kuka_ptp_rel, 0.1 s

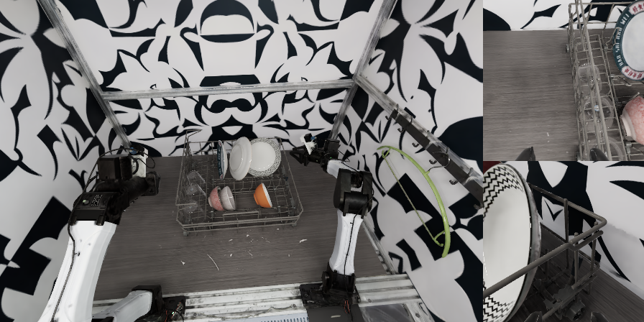R joints -13 132 97 6 -62 -24, 587 -302 150, 62 75 -23, 76 -64 -4, 27. L joints -3 64 82 -54 0 -1, 315 279 337, 78 -7 -62, -7 -100 3, 33. Camera -125 10 862, 68 -5 -73, -8 -100 -1

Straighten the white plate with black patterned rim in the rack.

R: GRIP(25.8)
L: PTP_REL {A1 -1.43, A2 5.26, A3 4.39, A4 0.24, A5 0.36, A6 -1.38}
L: GRIP(29.5)
